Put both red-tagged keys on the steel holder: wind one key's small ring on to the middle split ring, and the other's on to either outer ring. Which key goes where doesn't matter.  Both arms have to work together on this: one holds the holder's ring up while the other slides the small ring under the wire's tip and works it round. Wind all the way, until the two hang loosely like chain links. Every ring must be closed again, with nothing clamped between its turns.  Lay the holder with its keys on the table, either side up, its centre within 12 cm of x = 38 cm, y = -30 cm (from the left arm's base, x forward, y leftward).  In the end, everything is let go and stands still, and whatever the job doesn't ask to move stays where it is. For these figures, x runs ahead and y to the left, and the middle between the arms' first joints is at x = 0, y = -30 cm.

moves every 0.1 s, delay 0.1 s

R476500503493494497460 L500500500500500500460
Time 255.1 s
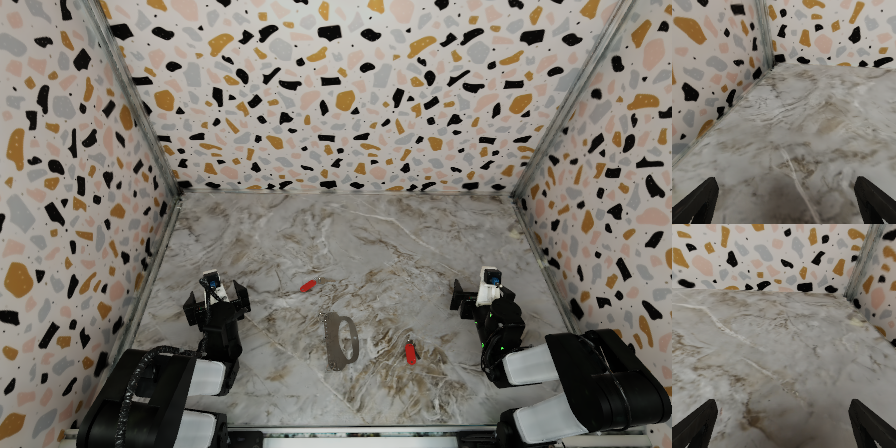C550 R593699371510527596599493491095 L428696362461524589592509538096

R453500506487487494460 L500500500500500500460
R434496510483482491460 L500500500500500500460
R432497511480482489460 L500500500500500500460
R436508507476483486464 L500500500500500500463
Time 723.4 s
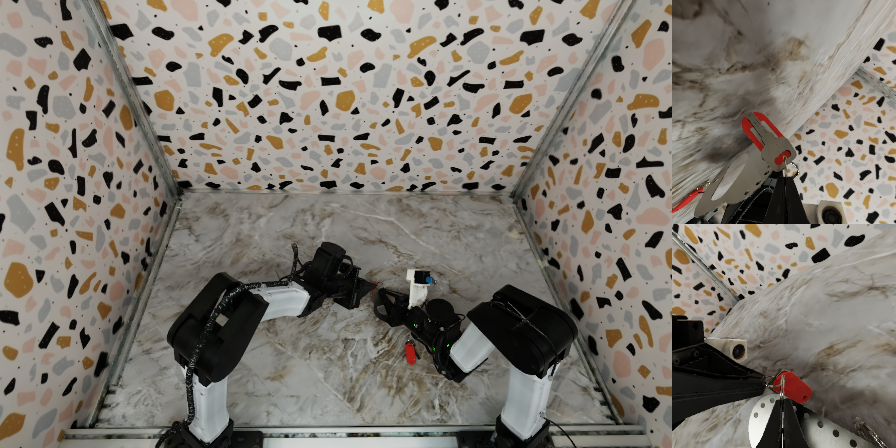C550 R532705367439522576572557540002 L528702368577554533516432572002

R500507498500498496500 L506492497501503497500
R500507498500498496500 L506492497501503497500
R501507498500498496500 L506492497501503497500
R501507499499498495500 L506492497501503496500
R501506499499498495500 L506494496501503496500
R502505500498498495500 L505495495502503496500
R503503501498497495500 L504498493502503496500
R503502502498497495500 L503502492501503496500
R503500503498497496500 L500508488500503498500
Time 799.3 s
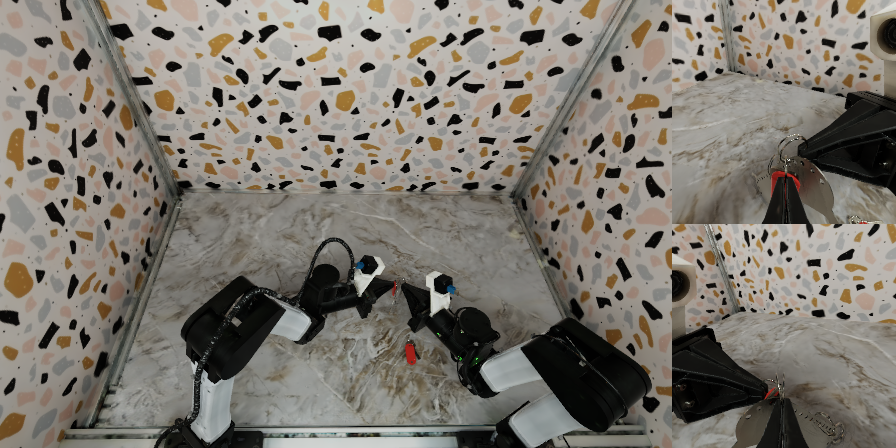C550 R543687361441509581580519557002 L537687361594512533534489407002

R501522495478496484500
R501516496481497486500
R500510498484497488500
R500505500490498492500
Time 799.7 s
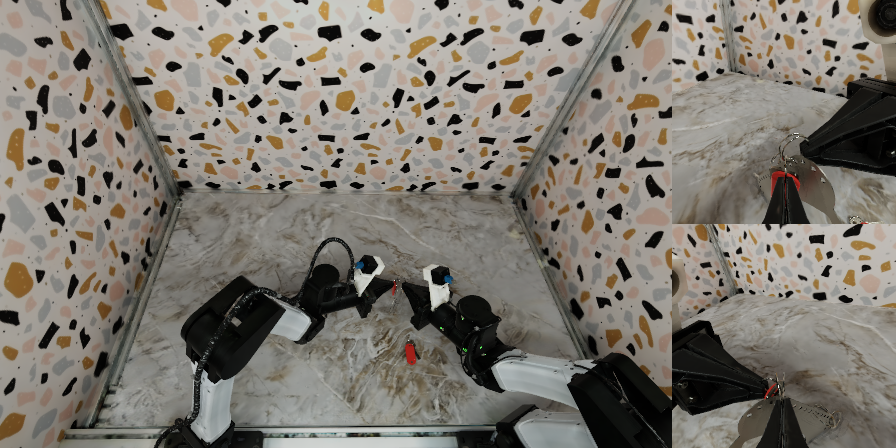C550 R543686361441523577581519556002 L537687361593512534535490407002

R499500501494498495500
R500500500496499496500 L500501498
R500499500497499497500 L501501498
R500499500498500497500 L501501497
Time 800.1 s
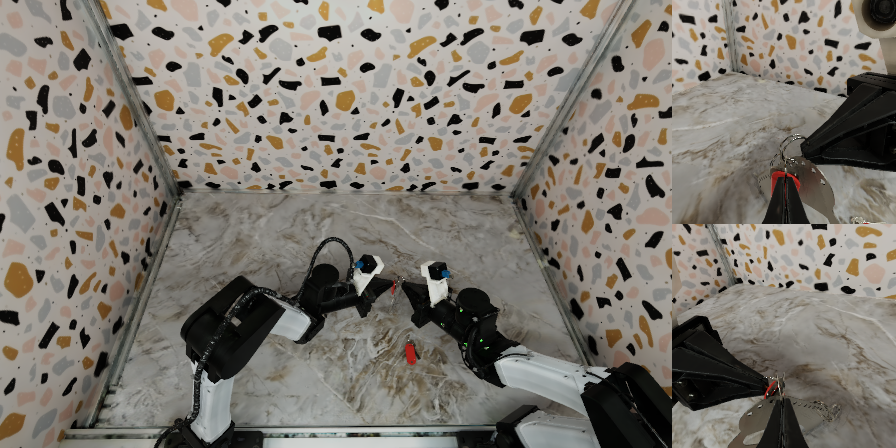C550 R542686361441527576580519557002 L537687361593512534536490407002

R500499500498500498500 L501501498
R500499500498500498500 L501501498
R500499500498500498500 L501501498
L501501498
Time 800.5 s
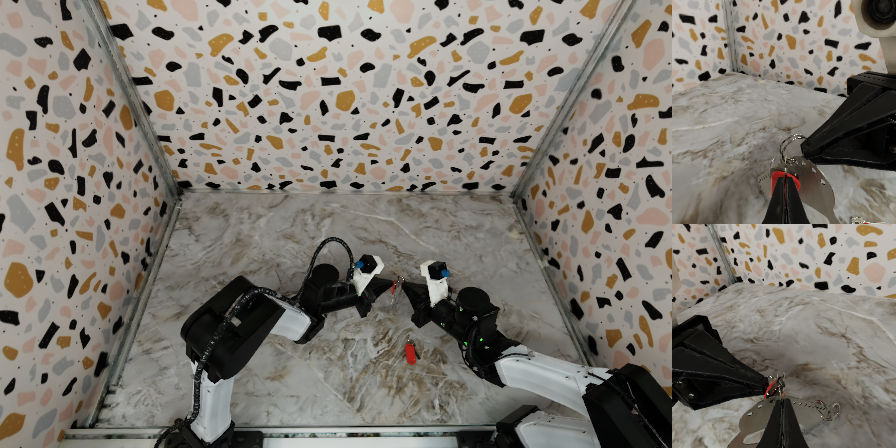C550 R542686361441529575580519556002 L537687361593512534536490407002

L501501498
L500501498
L500501498
L501501498
